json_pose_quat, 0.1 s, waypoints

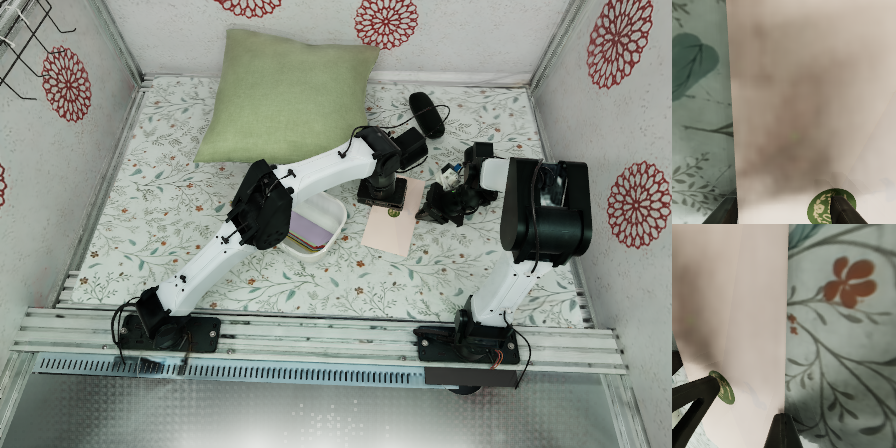R 299 -228 13, 12 56 -82, -20 -80 -57, 0. L 324 -138 17, 12 -13 -98, -24 -97 10, 51. Camera -191 -43 839, 49 2 -87, 4 -100 0
{"right": {"position": [0.299, -0.228, 0.013], "rotation": [0.298, -0.947, 0.115, -0.027], "gripper": 0.000}, "left": {"position": [0.324, -0.138, 0.017], "rotation": [0.058, 0.989, -0.118, 0.069], "gripper": 0.051}}

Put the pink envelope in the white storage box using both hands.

{"right": {"position": [0.297, -0.228, 0.009], "rotation": [0.288, -0.950, 0.118, -0.024]}, "left": {"position": [0.316, -0.155, 0.043], "rotation": [0.139, 0.982, -0.119, 0.054], "gripper": 0.050}}
